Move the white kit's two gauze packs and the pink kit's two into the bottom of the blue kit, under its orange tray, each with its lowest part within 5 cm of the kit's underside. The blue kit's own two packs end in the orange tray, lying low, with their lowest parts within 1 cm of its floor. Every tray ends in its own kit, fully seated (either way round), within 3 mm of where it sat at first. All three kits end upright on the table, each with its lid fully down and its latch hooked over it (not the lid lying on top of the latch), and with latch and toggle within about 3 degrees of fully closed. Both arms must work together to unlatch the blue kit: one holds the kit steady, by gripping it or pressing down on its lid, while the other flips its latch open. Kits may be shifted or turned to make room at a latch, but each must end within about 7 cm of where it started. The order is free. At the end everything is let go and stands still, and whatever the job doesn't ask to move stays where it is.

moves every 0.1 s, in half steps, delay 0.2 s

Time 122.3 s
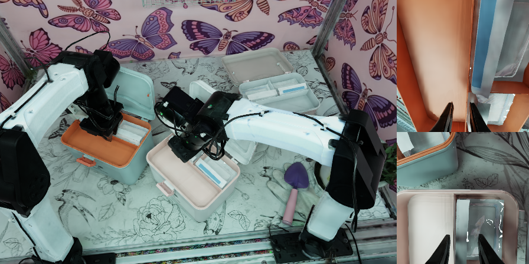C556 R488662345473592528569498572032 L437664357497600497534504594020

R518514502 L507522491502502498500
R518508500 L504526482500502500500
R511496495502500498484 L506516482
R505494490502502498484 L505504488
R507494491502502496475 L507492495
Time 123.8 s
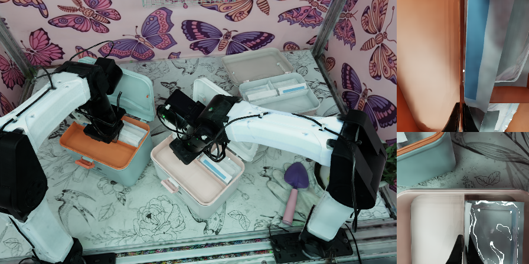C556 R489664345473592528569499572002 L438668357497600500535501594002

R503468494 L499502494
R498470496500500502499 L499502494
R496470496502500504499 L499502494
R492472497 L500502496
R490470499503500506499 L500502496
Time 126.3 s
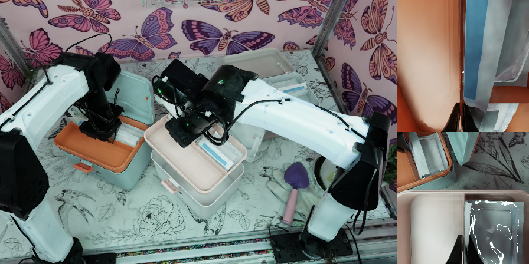C556 R487639345468589532570499572002 L438662353497600493536508593002

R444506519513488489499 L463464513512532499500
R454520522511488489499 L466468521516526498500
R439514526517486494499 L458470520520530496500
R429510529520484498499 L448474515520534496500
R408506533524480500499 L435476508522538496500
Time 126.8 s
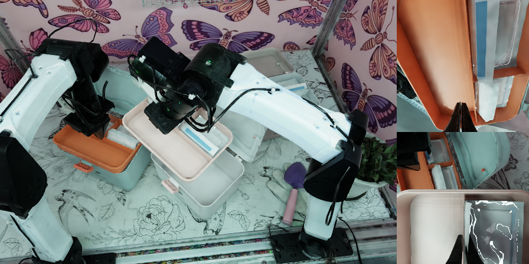C556 R477629346465586537566494575002 L433655351497599489550511586000

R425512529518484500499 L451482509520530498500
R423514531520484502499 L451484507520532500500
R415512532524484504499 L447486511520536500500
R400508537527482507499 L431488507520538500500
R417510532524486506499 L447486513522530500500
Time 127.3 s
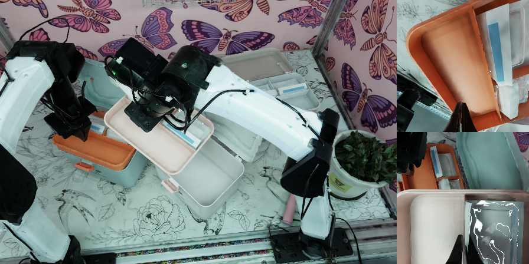C556 R465629349461582542559487580002 L423653348498600490564509576000

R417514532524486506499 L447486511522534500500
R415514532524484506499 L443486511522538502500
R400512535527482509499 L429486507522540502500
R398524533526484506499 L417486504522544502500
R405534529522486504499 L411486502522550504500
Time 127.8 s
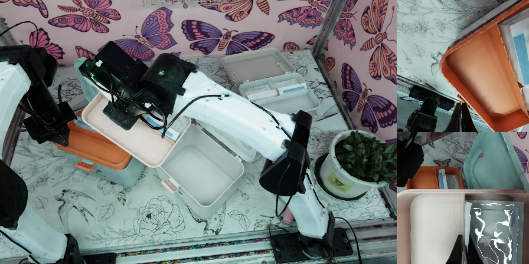C556 R451629354453574548553479582002 L413653344500600490577506564000

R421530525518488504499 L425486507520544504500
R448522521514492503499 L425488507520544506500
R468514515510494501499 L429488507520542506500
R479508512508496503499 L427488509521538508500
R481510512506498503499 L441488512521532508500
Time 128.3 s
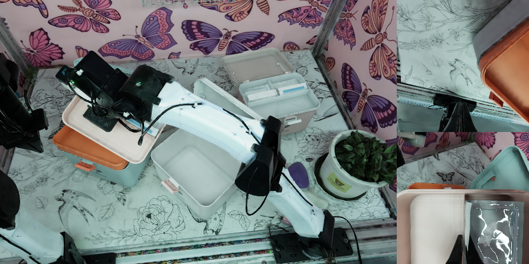C556 R439633357448568551547473584002 L399652339503600491589502546000

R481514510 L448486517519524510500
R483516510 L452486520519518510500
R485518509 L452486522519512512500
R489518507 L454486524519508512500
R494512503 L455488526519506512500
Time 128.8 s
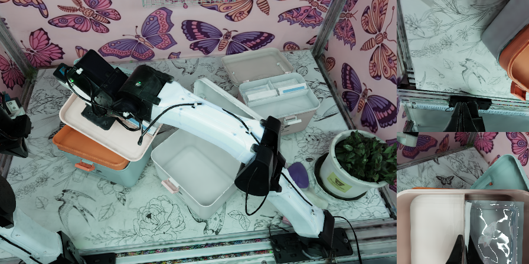C556 R438632357447566552547472584002 L392652336504600492594499533000

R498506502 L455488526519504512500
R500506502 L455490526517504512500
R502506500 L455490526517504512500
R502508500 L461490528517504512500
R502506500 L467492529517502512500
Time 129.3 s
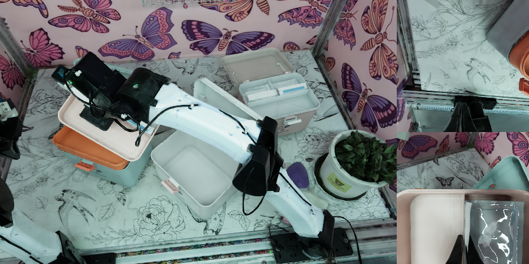C556 R436633358446566553547471584002 L388652335504600493595498531000

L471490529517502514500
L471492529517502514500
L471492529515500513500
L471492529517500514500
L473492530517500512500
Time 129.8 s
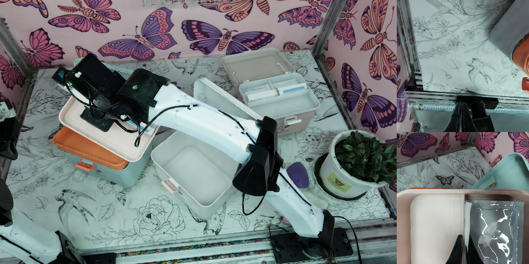C556 R437634358447566553547471584002 L387652334504600493595498530000

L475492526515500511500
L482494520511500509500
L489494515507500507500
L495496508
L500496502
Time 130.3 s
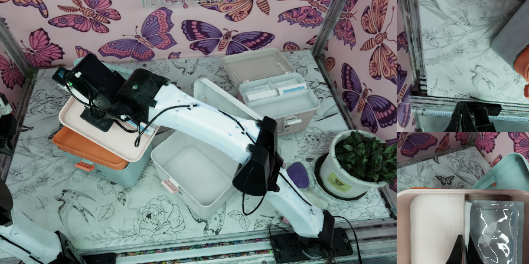C556 R437634358447566553547471584002 L384651337500600499595500530000

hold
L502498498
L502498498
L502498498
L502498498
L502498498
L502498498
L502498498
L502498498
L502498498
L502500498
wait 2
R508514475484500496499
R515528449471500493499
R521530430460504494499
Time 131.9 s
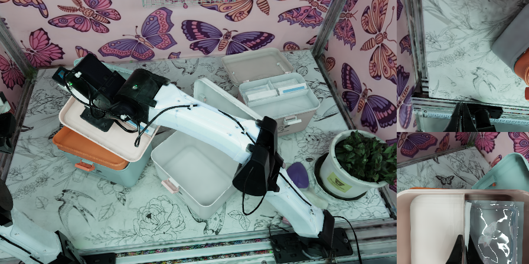C556 R437634358447567552547471584002 L383651338499600501595501530000

R520526418458504496499
R536524415458510494499
R556518417461514492499
R561506433469514493499
R572482441472516497499 L517498510500484500518
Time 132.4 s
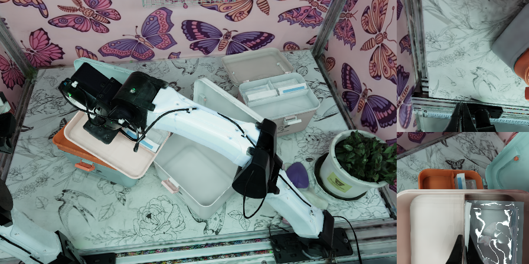C556 R441641348453579541549484586002 L383651338499600501595501530000

R576466443476518502499 L532498519500468500518
R563470450480514502499 L532498519500468500514
R565476454482512502499 L546494526502460500500
R566484460480512504499 L555492533502450500500
R579500477482512504499 L569492539502444500500
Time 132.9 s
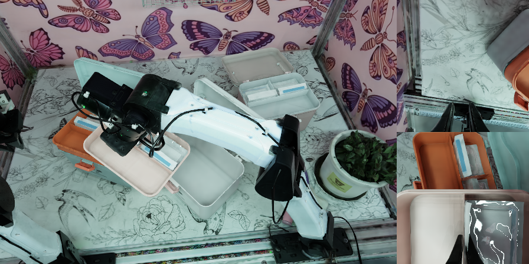C556 R453641340462586534557493582002 L387651340499600500592501539018

R580498500483514510499 L573492537502442498500
R559492510489512513499 L552498525500450498500
R551492529492512517499 L550500523500450498500
R547500535492512519499 L556500523500450498500
R544504528493508515499 L554500523500458498500
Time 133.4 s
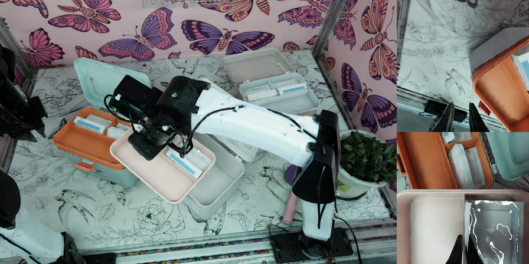C556 R469644339466590529563498578002 L400648347497600502579501561018

R542504526494508518499 L564500524500454496500
R536504520498504522499 L570502523500450496500
R523500508498500520499 L555504517498458496500
R522506500498498518499 L561506516498456496500
R516512498498498518499 L565506516498452496500
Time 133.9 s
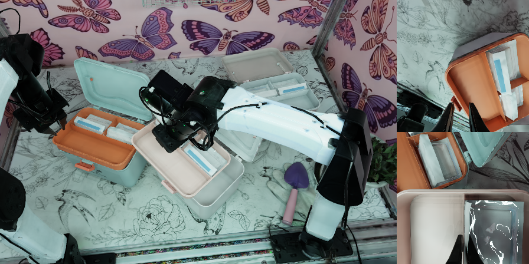C556 R480650345465589529570504571002 L412646351497600504563498577018

R515514491499496514499 L551508515496460496500
R511512493497496510499 L557508513496462496500
R501506494499496508499 L549510511496462496500
R501508492497496506499 L551510509496464496500
R505506492497496506499 L541510508496472498500
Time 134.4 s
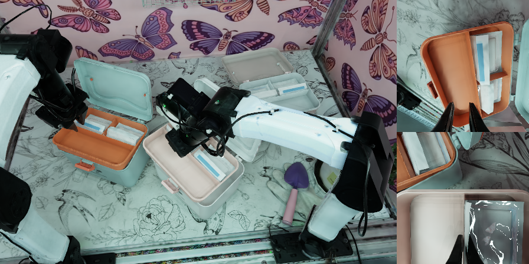C556 R485656345462588528571508570002 L423645353498600506546495589018

R503496492499496506499 L533510507496478498500
R501494492499496506499 L527512507496484500500
R501496492 L527514507494488499500
R501496492 L526514506494492499500
R501496492 L521514508496492500500
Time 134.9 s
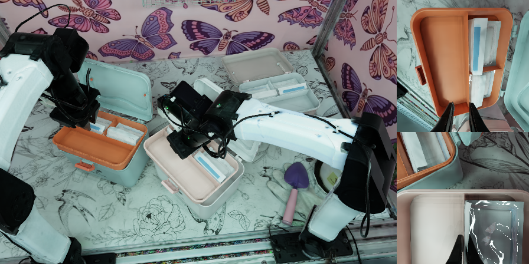C556 R485657345461588528570509571002 L430644353499600507535494594018

R501496492 L520514506494494499500
R501498494 L522512506496494500500
R503498494 L520512506496496500500
R502498496 L516514506496496502500
L509514507494496501500
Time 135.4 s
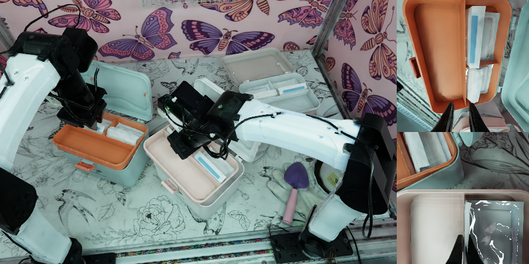C556 R485657345460587528570510571002 L434644353499600508532493594018

L505514509496496502500
L503514508
L503516506494498501500
L503516506494498501500
L501514506
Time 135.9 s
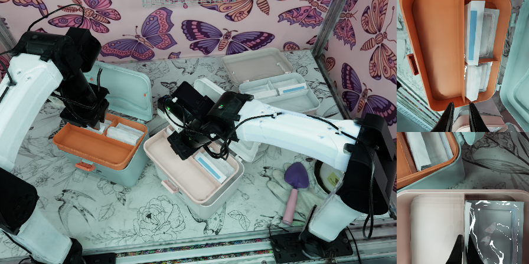C556 R485657344459587527569510572002 L435644353500600508531493595018

L502508502
hold
hold
hold
hold
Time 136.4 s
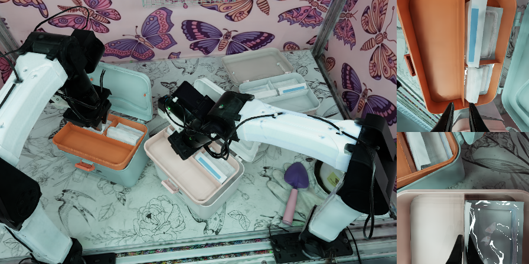C556 R485657344459587527569510572002 L436646354499600505530496595018

R506498501 L502518504494500503500
R516498502 L505540509485498507500
R524500500 L507554509481498508500
R528504499 L505556509479498508500
R528506499 L500546502483498508500
R528506499 L496542496483498506500
R518506500 L494536495485500507500
R512510497 L495536493487500505500
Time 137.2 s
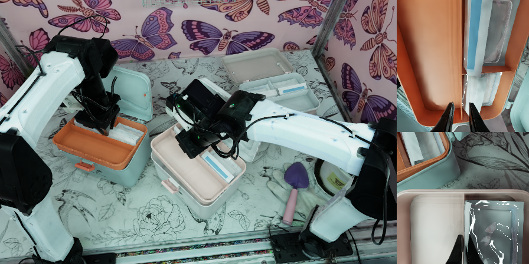C556 R490656345459587528570510571002 L437655355496600494530507595018

R508522497499498488499 L494536495489500505500
R508530497500500482499 L496534498492500503500
R508536497500500478499 L494534497494500503500
R508542499502500474499 L493536491494500503500
R504546498503500472499 L490540479489500505500
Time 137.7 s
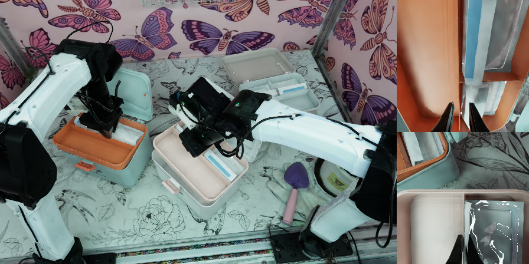C556 R491655345458586528569511571002 L438659356495599490530511595018

R504544498502500474499 L484542462483500506500
R504536500502502478499 L480538452479500508500
R500530500502502482499 L481534446475500508500
R498530502502500482499 L479530442471500509500
R496530502502500484499 L480528440469500509500
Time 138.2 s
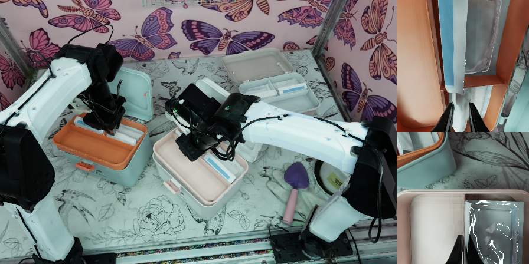C556 R491659344465589529569504572002 L439662361497600499530502595018

R496532502501500486499 L480528440469500509500
R498530502501502488499 L480528440469500509500
R498528502501502488499 L480528438467500509500
R498526502501502490499 L481524442469500509500
R498524502501500490499 L485524444469500509500
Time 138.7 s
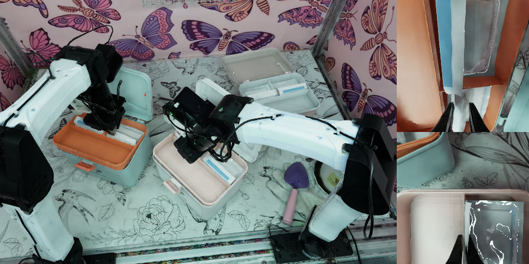C556 R490662344468590529569501572002 L439662361497600500530501595018

R498520502501500492499 L487522445469502507500
R498520502501500492499 L487522447469502507500
R498520502501502492499 L487522447469500507500
R498518502501502492499 L489522447469500507500
R500510502 L489516447471500505500
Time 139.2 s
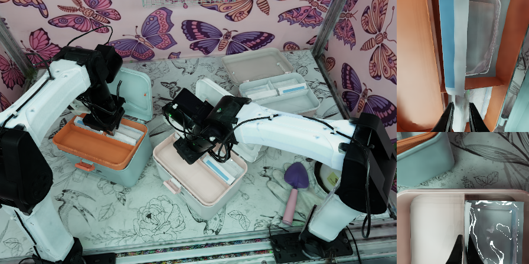C556 R490663344470591528569500572002 L438662360496600501530501595018

L487514447471500505500
L487514447471500505500
L487512445471500507500
L487512443469500507500
L488510441469500507500
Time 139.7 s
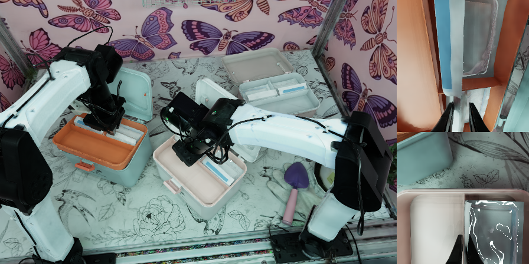C556 R490665344472592529569498572002 L438662361497600502530499595018

L486508438469500507500
L486508436469500507500
L486508436469500507500
R500498502500500500523 L485490428465500509500
R500498502500500500523 L483472422461502508500
R507484495498498498524 L482458416461502508500
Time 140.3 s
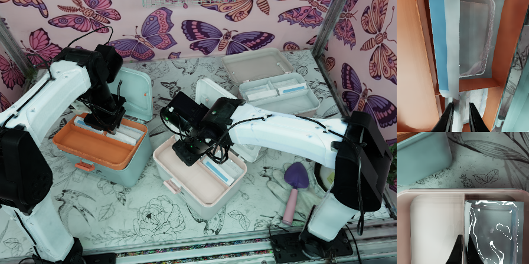C556 R490665344473592529569498572005 L439662362497600503530498595018

R517472488493498491508 L482444410461502506500
R519454488493498491500 L480438394461500506500
R519446490495498493500 L477434383461500506500
R521464490495498493500 L476438377459500506500
R519474492494498495500 L476438377459502506500
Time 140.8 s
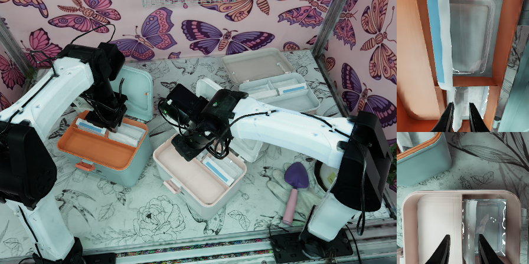C556 R490658345473592529570497572032 L439662363496600501530500595018

R516476496 L475438379459500506500
R508474499498498500500 L477440383459500506500
R506476501500496502500 L477440385461500506500
R506482501 L477440385461500504500
R508484503498498502500 L477440385461500504500
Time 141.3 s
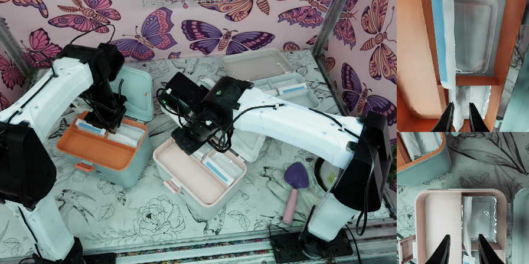C556 R491651345474592529570497572032 L439662362496600500530501595018

R504480504 L478442389461500504500
R500500500500500500500 L500500500500500500500
R500500500 L500500500500500500500
R502506500 L503498510
R502506500 L503494514506500499500
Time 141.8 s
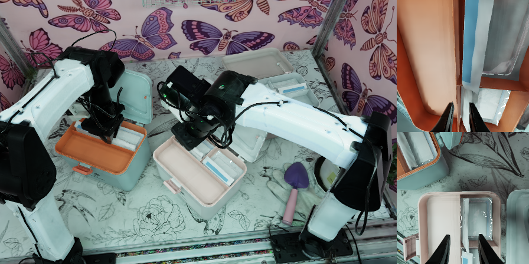C556 R491648346473592530570497571032 L437663354493599487530514594018

R502506500 L503492514506500499500
R500504498 L505490515506500499500
R500504500 L504488516506500499500
R500504500 L504486516506500499500
R500504498 L504484516508500499500
R500504498 L504482516508500497500
L504480516508500497500
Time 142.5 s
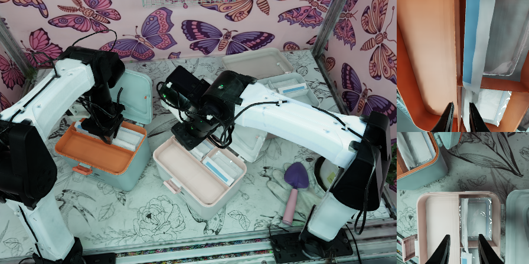C556 R491648346474592530570496571032 L437664354493599486530515594018

L504478518508500497500
R500502496 L504476518510500497500
L504476518510500497500
R500502496 L504476516510500497500
L504476516510500497500
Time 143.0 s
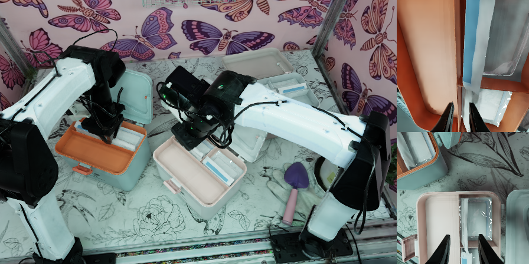C556 R491649346474592530570496571032 L437663354493599485530516594018

L504478516510500497500
L504478516510500497500
L504478516510500497500
R504496500500500502500 L504478516510500497500
R506490499500498504500 L504478516510500497500
R506490501 L504478516510500497500
R506490501 L504478516510500497500
R504490500 L504478516510500497500
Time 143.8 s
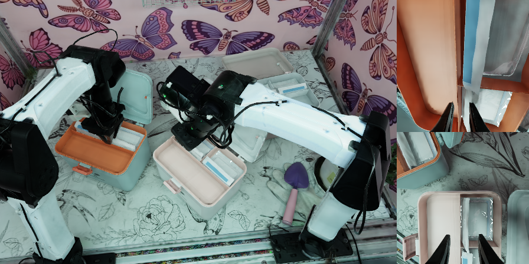C556 R491649345474592529570497572032 L437663354493599485530517594018

R504490498 L504478516510500497500
R504490500 L504478516510500497500
R504490500 L504478516510500497500
R502490502 L504478516510500497500
R502494500 L504478516510500497500
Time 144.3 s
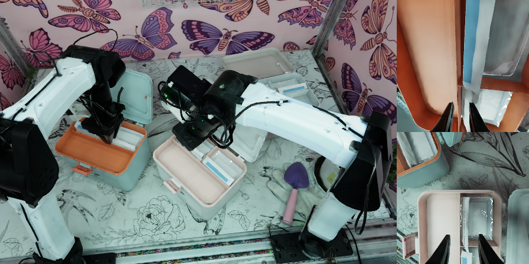C556 R492648345473592529569498572032 L437663354492599485530517594018

R500498500 L504478516510500497500
L504478516510500497500
L504478516510500497500
L504478516510500497500
R501520512502498502500 L503470512521500494500
R502538522504496504500 L503462508531498489500
R504550522504496504500 L500444500533498489500
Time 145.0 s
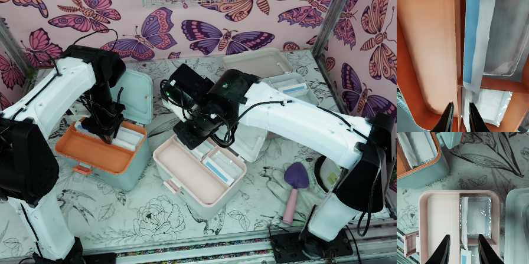C556 R492648345472592529569498572032 L437663354492599485530517594018

R500544520506498505500 L502430504535498487500
R491530513505496507500 L510402545552498485500
R489518511505498507500 L512386563562498482500
R491512509503498506500 L512378567564498482500
R493508507 L514382568564498484500
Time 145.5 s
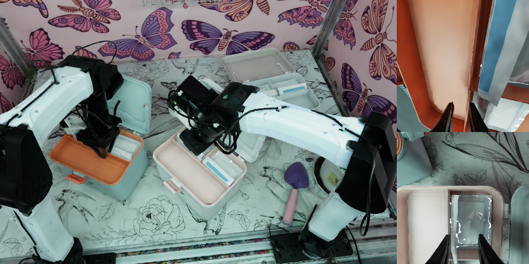C556 R495658348473592529569497573032 L435665344491597475529526592019

R493510505 L514394568560498484500
R493510505 L514404564558498485500
R494510503 L514408564556500485500
R496514502 L514410564556498485500
R498514500500500500500 L514410564556498485500
